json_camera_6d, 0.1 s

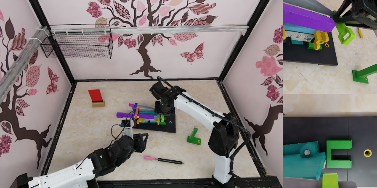R 120 103 886, -1 38 92, 99 11 -4, 12. L 5 200 752, 56 -27 78, 77 -18 -61, 38. Camera 894, 0 -64 -77
{"right": {"position": [0.120, 0.103, 0.886], "rotation": [0.112, -0.918, 0.381, 0.994, 0.106, -0.037], "gripper": 0.012}, "left": {"position": [0.005, 0.200, 0.752], "rotation": [-0.313, -0.944, -0.107, 0.768, -0.185, -0.613], "gripper": 0.038}}

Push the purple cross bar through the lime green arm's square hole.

{"right": {"position": [0.120, 0.103, 0.886], "rotation": [0.112, -0.918, 0.381, 0.994, 0.106, -0.037], "gripper": 0.000}, "left": {"position": [0.005, 0.197, 0.755], "rotation": [-0.371, -0.923, -0.102, 0.760, -0.239, -0.604], "gripper": 0.038}}
